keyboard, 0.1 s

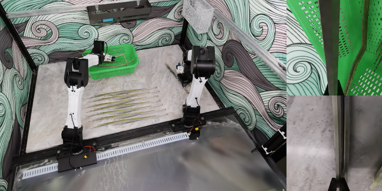R 267 898 871, -2 100 5, 94 0 35, 6. L -321 814 1083, -32 48 82, -22 80 -56, 2. Camera 929, 0 75 66, 100 0 0

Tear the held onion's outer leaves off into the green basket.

R> x2 L> x2
